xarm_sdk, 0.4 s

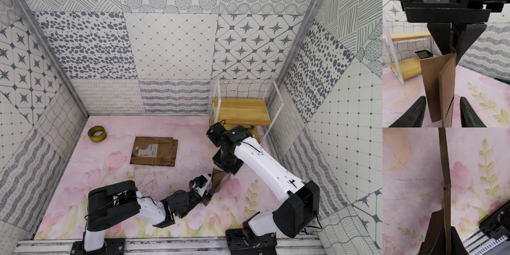R 223 -218 195, 10 -13 -99, -70 -71 2, 3. L 192 -161 163, 61 -79 0, -79 -61 0, 46. Camera -133 -28 888, 64 -7 -76, -7 -100 2
right.set_servo_cartesian([222.5, -218.0, 195.3, 178.9, -9.3, -44.5])
right.set_gripper_position(31)
left.set_servo_cartesian([191.5, -161.1, 163.2, -31.2, -89.7, 158.6])
left.set_gripper_position(425)

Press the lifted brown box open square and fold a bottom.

right.set_servo_cartesian([224.9, -217.3, 195.3, 180.0, -9.3, -45.1])
right.set_gripper_position(4)
left.set_servo_cartesian([170.6, -142.6, 162.3, -64.5, -89.7, 191.1])
left.set_gripper_position(423)
